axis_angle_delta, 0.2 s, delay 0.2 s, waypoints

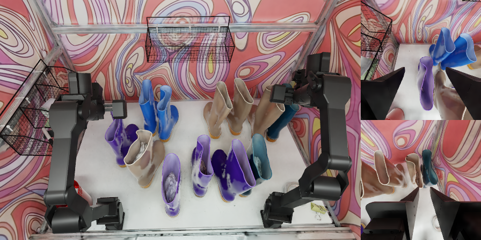R 320 -371 349, 60 -18 -78, -26 -97 3, 23. L 287 312 348, 71 1 -71, 2 -100 0, 86. Camera -208 43 874, 64 0 -77, -1 -100 -1

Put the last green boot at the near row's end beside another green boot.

right position: 9.9 -6.1 -2.0; rotation: -0.50 -0.59 -0.63 0.4; gripper: 2.4
left position: 0.0 -0.1 0.0; rotation: 0.98 -0.19 0.02 0.4; gripper: 8.6
